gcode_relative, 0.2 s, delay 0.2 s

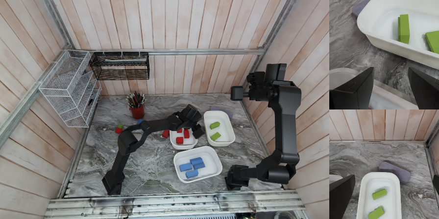R 302 -333 378, 74 0 -67, 0 -100 0, 86. L 324 -160 102, 40 -64 -65, -89 -43 -13, 37. Camera -199 56 875, 64 -2 -77, -3 -100 0

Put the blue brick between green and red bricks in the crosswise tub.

T2 G91 G1 X3.8 Y59.1 Z-3.0 A0.2 B1.4 C5.0 S37.2
